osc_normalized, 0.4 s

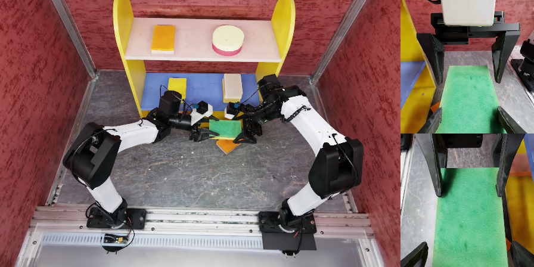R 278 -111 196, 0 64 -77, 100 -1 -1, 90. L 279 -38 205, -1 -97 -23, -100 1 0, 56. Camera -191 22 923, 53 -1 -85, 2 -100 2

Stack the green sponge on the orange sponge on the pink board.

[0.002, -0.135, 0.183, 0.001, -0.013, -0.008, -1.00, 0.000, 0.000, 0.000, 0.000, 0.000, 0.000, -0.04]
